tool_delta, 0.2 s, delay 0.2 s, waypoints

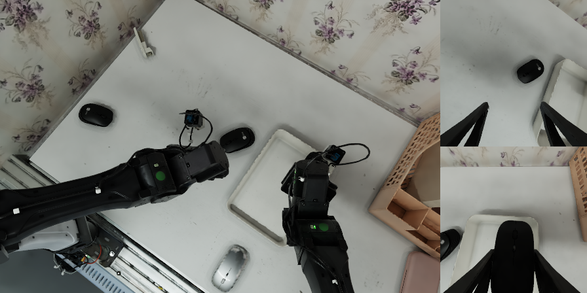R 219 713 130, 33 75 57, 85 2 -52, 57. L -39 699 177, 24 84 49, 97 -20 -13, 81. Camera 809, 0 96 27, 100 0 0

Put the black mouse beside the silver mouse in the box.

R488501508498497497491 L544357507554519437501
